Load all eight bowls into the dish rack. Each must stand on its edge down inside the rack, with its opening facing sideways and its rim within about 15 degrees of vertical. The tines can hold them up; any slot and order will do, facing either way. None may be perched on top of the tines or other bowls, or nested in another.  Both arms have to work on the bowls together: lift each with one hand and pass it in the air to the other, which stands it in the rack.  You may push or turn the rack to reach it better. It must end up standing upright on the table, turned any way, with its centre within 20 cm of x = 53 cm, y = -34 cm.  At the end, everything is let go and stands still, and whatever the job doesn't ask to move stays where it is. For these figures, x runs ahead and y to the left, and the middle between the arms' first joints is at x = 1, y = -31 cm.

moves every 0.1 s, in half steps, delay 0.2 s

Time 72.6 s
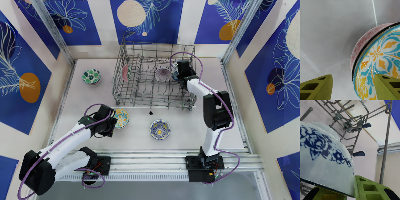C559 R558703425531555578568430523007 L446724338518593532530464588045

R500504498
hold
hold
hold
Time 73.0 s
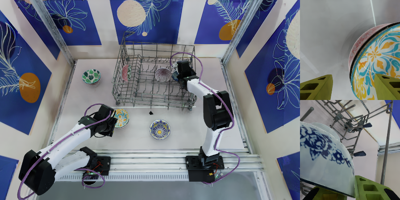C559 R558703425530555577568430523007 L446724339518593533530463588045

R500510500499500504494 L500500498500500500460
R498520502500500510495 L500500498500500500460
R498522502498502510494 L500498500500500500475
R500522500499502508494 L500498500500500500495
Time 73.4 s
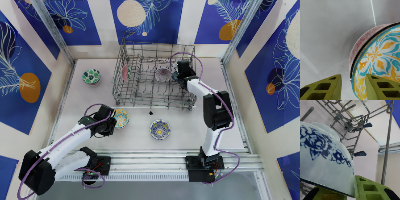C559 R558704425530556577568431523007 L446724339518593533530463588015

R498512500
hold
hold
hold
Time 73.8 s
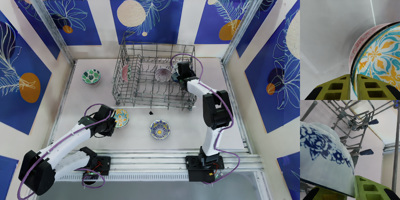C559 R558707425529557577571433523007 L446724339518593533530463588005

R502498500500500500524 L492486486493500505496
R506496499500500500525 L485472473486500508496
R506498499498500498518 L486446477489500506496
R505504493 L491426482491500504496
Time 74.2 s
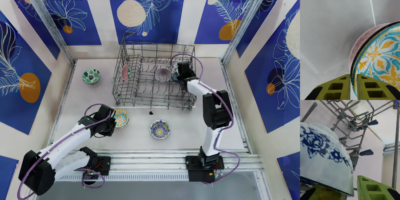C559 R558706425528556578571434522021 L445723338518593532530464588005

R506498477492500486500 L498410498500504502496
R511490461492502476500 L506402511508510500496
R508490447489500471500 L512382543522516500496
R502484435487498471500 L516368568533524500496
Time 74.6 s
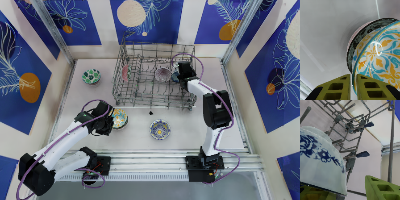C559 R559706425530555578571433520030 L444712337515595528531468589004

R499468441488498477500 L515352592544528504496
R500462447487498481500 L512348606551530508496
R505458452487498483500 L503346611556532515496
R505458452485498485500 L499342614561534520496
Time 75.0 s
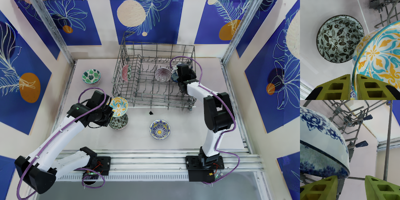C559 R559704421533554578567429520030 L447695345519589540539455581004

R497458451484494489500 L496336617568534527496
R487456451483492495500 L498330620573534532496
R467444451483484503500 L500328620576532537496
R446436453483480513500 L500326620580530540496
